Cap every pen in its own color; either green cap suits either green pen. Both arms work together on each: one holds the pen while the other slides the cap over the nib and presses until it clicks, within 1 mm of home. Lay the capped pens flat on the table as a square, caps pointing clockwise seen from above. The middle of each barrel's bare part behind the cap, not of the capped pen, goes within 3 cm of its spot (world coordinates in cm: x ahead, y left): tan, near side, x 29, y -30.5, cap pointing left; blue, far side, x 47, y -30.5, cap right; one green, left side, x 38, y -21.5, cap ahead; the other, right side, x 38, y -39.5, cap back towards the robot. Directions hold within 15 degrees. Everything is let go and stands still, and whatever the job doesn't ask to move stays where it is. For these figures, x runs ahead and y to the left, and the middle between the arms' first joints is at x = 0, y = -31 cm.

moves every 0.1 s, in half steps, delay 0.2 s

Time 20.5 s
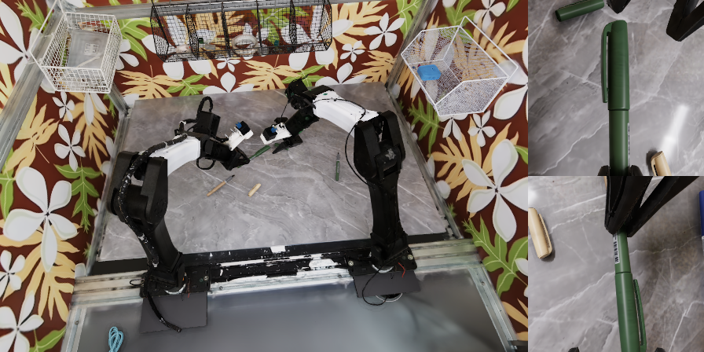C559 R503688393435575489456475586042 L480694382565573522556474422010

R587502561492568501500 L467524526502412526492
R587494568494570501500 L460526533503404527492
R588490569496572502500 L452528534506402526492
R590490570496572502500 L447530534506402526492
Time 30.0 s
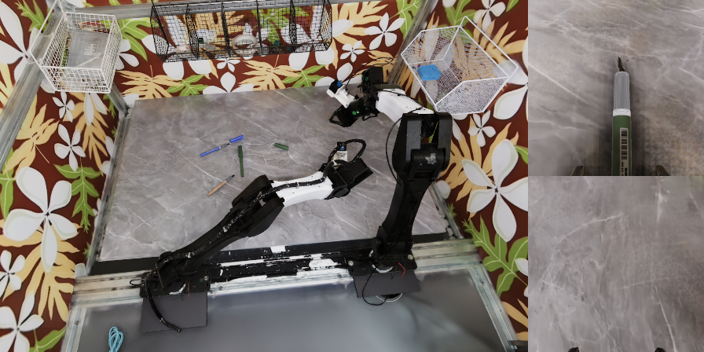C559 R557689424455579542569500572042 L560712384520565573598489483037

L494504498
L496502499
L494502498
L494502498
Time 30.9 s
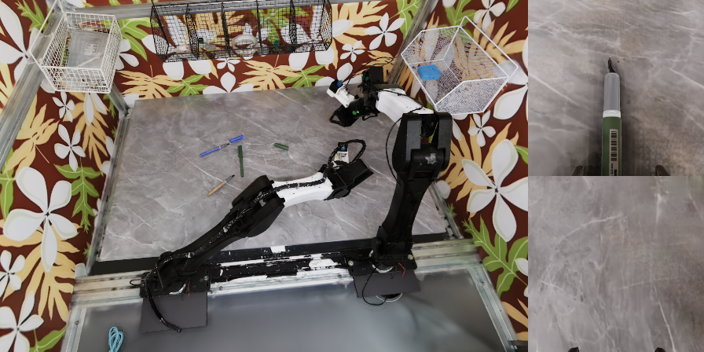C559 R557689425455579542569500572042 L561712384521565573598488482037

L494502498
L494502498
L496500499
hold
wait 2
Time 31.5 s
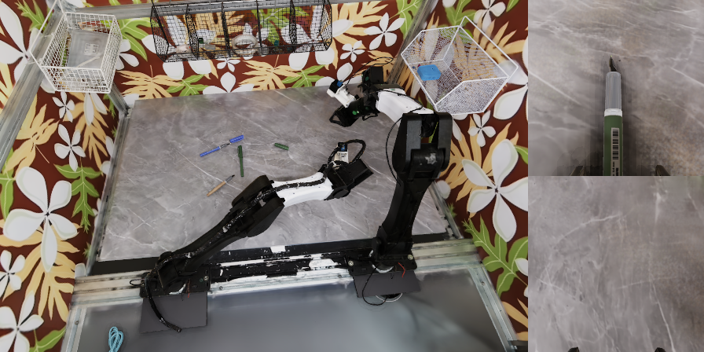C559 R558689425456579542569500572042 L560712383521565573598489482037

L500500500498500499463
L501500498498500499463
L506498499500500497483
L506498499500500497492
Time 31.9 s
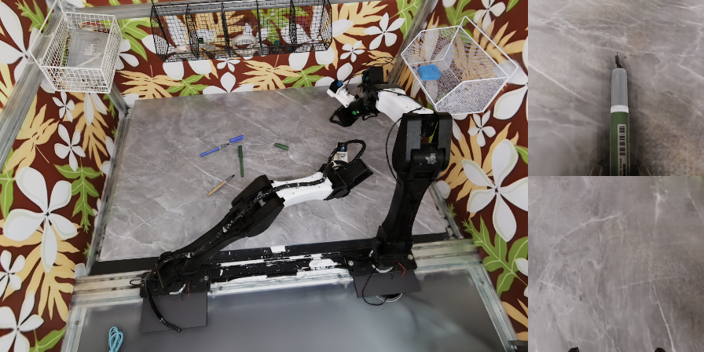C559 R558689425456579542569500572042 L560713383520566572598490482010

L504482501500500497492
L502468501500500497492
L497424500
L496382502503502495492
L484362506506508492492
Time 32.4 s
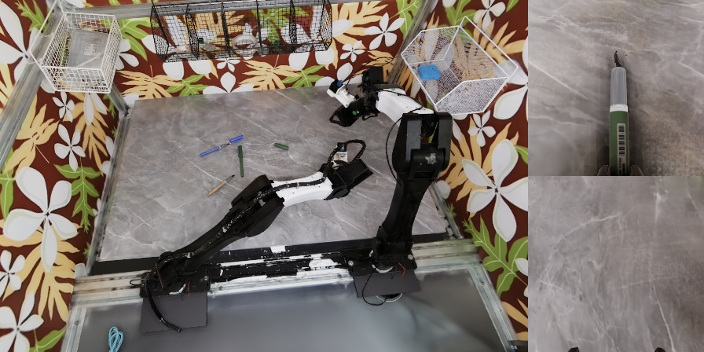C559 R558689425456579542569500572042 L558712382518569570598493482010

L478346511509514484492
R492502494 L463372515510522482492
R485504490500498500500 L454406524509526480492
R464512478500492500500 L449442528509534480492
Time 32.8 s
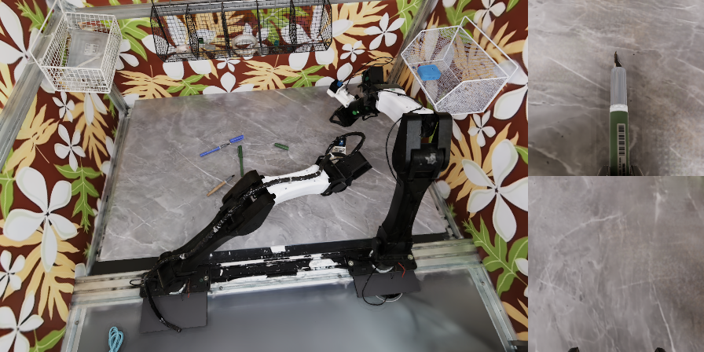C559 R558689425456579542569500572042 L552699379522571567597492477010

R447520468500488500500 L448456525509542480492
R426524456502482501500 L442450523510552475492
R417516454504478501500 L437434524512562469492
R419506456509478501500 L430422524514568466492
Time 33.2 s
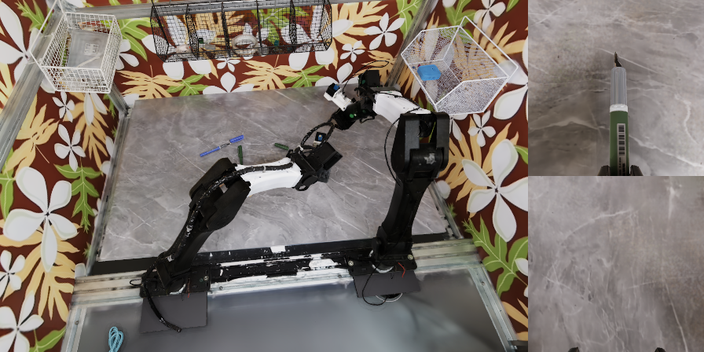C559 R552694421454580538566502575042 L534702379531576557592490463010

R421496460510478502500 L427420525515574464492
R421492460512478504500 L426426519517578465492
R420494461512478504500 L423436512515582469492
R419496458510478502500 L418444506515584471492
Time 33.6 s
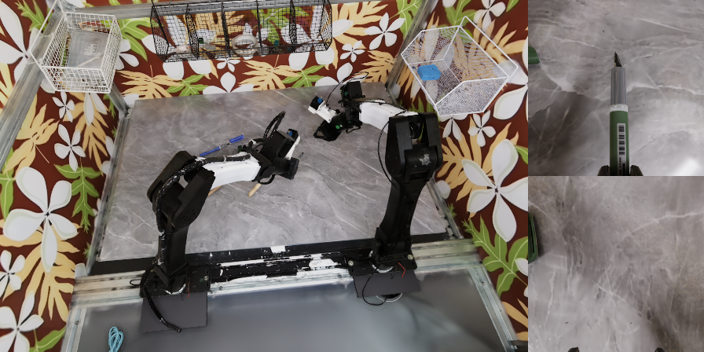C559 R539700413450581531556503583042 L511699382554575539576477439010

R422498458510478502500 L415450499514584473492
R432494465509482504500 L429458490513574478492
R444494468509484504500 L446460487514566480492
R462488478509490504500 L477458494517552483492
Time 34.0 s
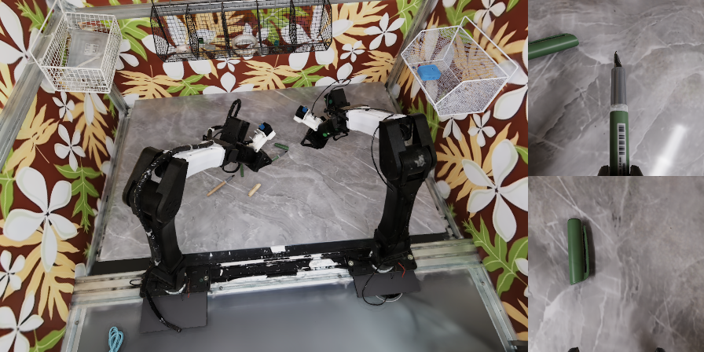C559 R528703408447581526548503588042 L493698383568571520555469422010

R471488482508492503500 L494466498515540486492
R482486487506494502500 L503480502512528489492
R487482491506496502500 L507488507510518492492
R490484493506498502500 L509486516512512494492
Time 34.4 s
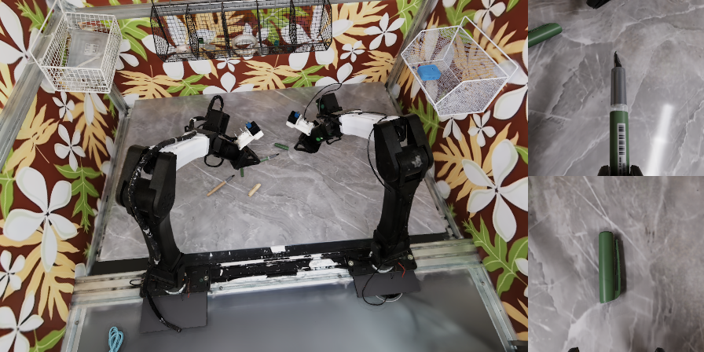C559 R524704405446580525544502590042 L489694379574567506536468413010

R491484491506498502500 L511484522513506492492
R491484491506498502500 L511484527515504493492
R491484491506498502500 L511484527515504493492
R493484493 L509484526512504494492
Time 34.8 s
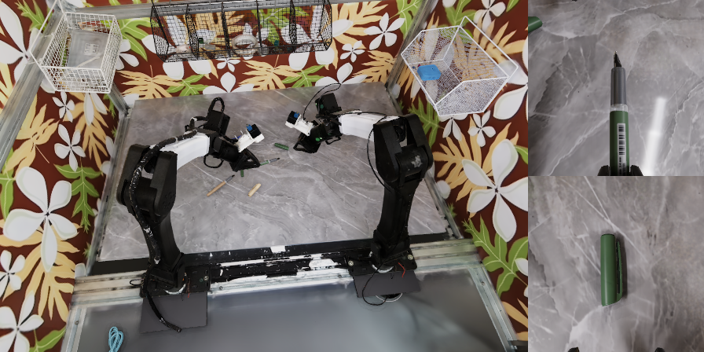C559 R524704405446580525544501590042 L489694378575566504534467412010

R497486498 L507488522511502495492
R499492502 L504492512507500497492
hold
hold
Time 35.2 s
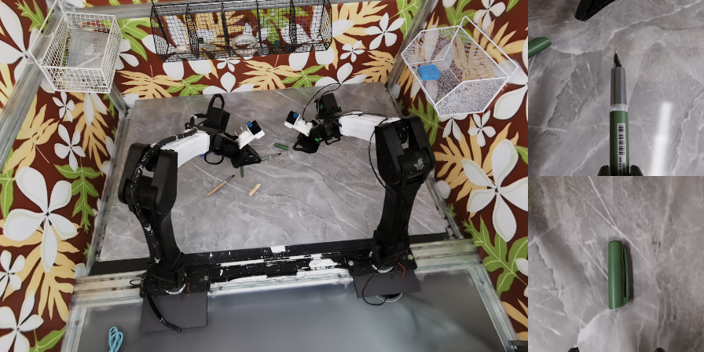C559 R523701405445579527543499590042 L490692382577564507532472410010

R501504498 L500502497
L500504497
L499504494
L499504494
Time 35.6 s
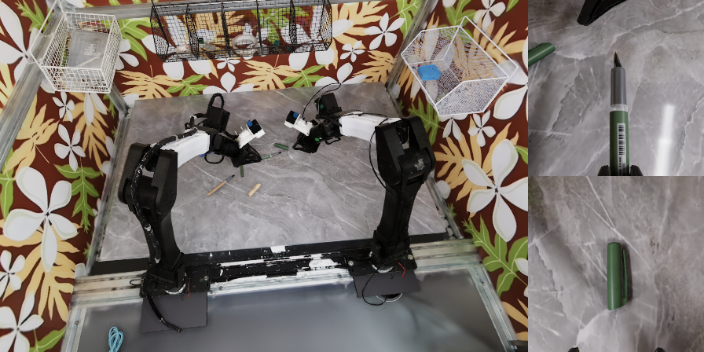C559 R523702405445579527543499590042 L490692382577564507532472409010

L499504494
L499504494
L498504496
L500502497
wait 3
R489504505
R478508511
R453520526
R431532540
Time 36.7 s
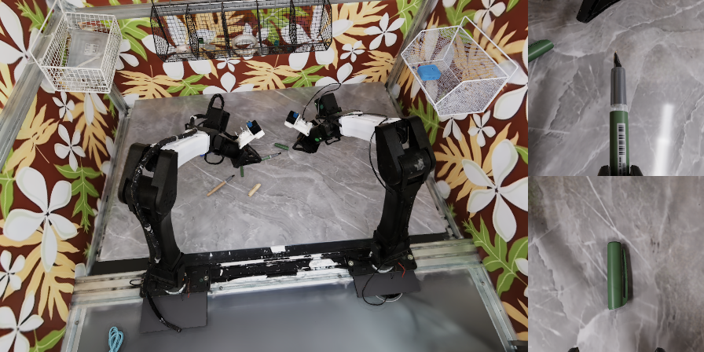C559 R522702404445579527543500590042 L490692382577564507532472410010

R441542539
R462544530
R486540520
R493534520
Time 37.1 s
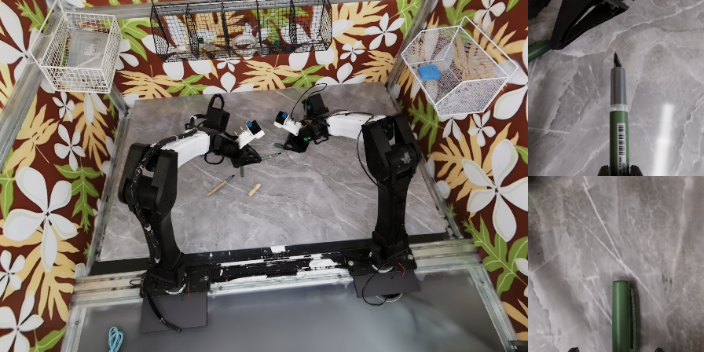C559 R513707407445579525542500591042 L490692382577564507532472410010

R495530518
R496532512
R497530508
R499530504
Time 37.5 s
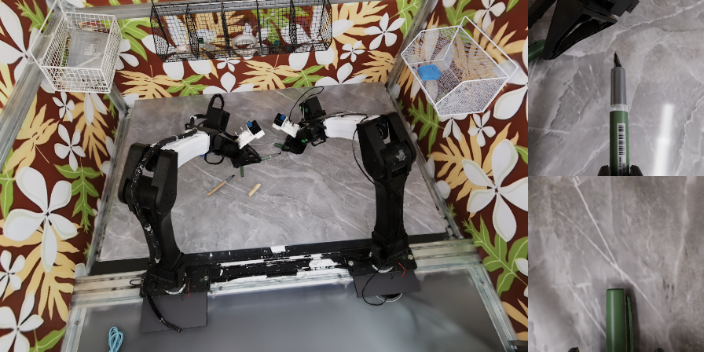C559 R512709410444578527543499590042 L490693382576564507532472410010

R499528502
R500528500
R501528498
R501528498
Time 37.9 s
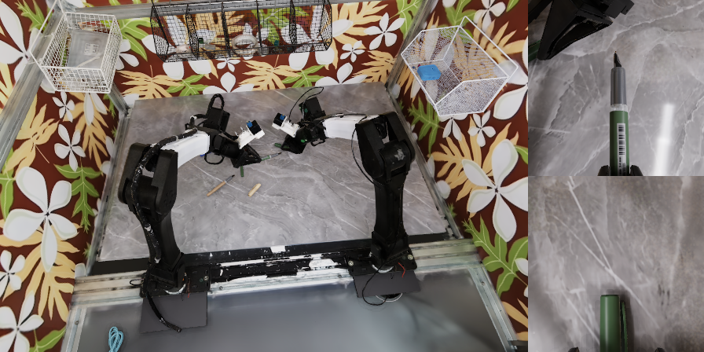C559 R512709410444578528543498590042 L490693382576564507532472410010

R501528498
R502524497
R501512498
hold
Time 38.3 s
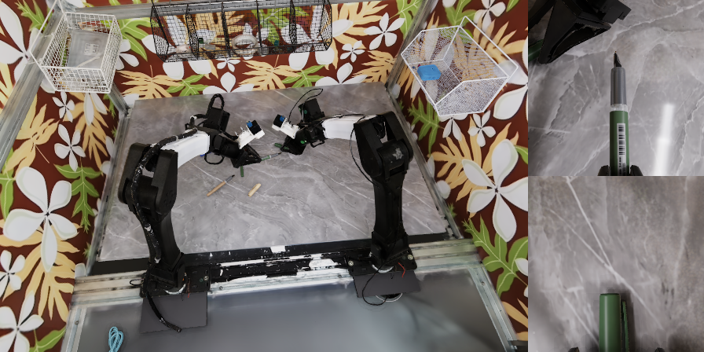C559 R512713410445579527543499590042 L490693382576564507532472410010

hold
hold
R500500500499500502460
R500500500499500502460
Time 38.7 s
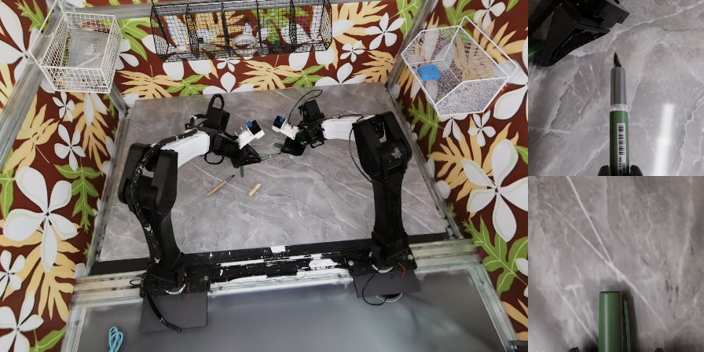C559 R512713410445579527543499590042 L490693382576564507532472410010

R500500500499500502478 L504500501
R500500500500500500484 L508500503
R500486500500500500484 L519502508
R500472500500500500484 L528506512
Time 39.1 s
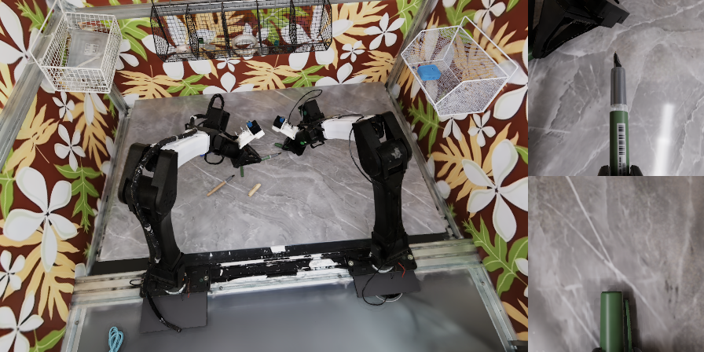C559 R512713410445579527543500590017 L490693382576564507533472410010

R501434498 L542508517
R503394500500498500490 L549510524
R527382492510478500490 L547514530
R551380487523458502490 L544516531
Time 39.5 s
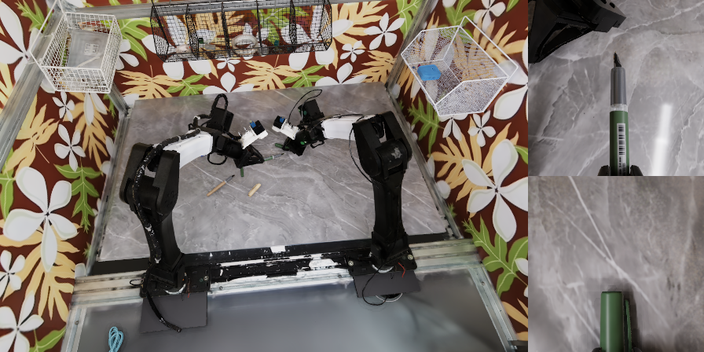C559 R513711409446580525543502590017 L494692382576564507532471410010

R575414469529438501490 L538516529
R590450462530428499490 L535512527
R583474451528420498490 L531512526
R573482441528416498490 L529512525
